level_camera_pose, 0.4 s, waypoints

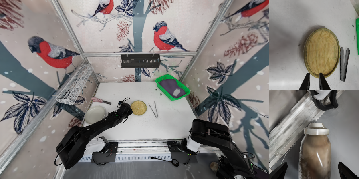R 574 749 -84, 25 94 -23, -72 1 -70, 94. L -47 706 328, 34 74 59, 77 -58 28, 19. Camera 795, -1 77 64, 100 1 0
R643687229525594477428501430094 L488676332534574559577442528019

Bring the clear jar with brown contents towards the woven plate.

R642690229524594476428501431095 L487677330531575559577444530020
